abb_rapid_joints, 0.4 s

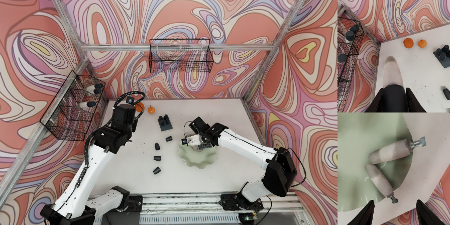R joints 41 89 70 -52 20 -59, 294 -123 143, 44 -6 -90, 89 13 43, 60. L joints -24 64 78 -52 -34 3, 309 269 343, 81 24 -53, 3 -92 -38, 32. Camera -119 65 896, 63 0 -78, -1 -100 -1
T_ROB_R: MoveAbsJ [41.4,89.4,69.9,-52.1,20.0,-59.0], vmax, fine, tool0;
T_ROB_R: g_MoveTo 59.7;
T_ROB_L: MoveAbsJ [-23.8,63.7,77.7,-52.4,-33.5,3.0], vmax, fine, tool0;
T_ROB_L: g_MoveTo 31.9;

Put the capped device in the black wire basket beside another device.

T_ROB_R: MoveAbsJ [43.2,93.6,65.7,-51.5,29.3,-82.0], vmax, fine, tool0;
T_ROB_R: g_MoveTo 60.5;
T_ROB_L: MoveAbsJ [-15.2,71.0,88.3,-56.6,-53.1,-41.3], vmax, fine, tool0;
T_ROB_L: g_MoveTo 0.0;
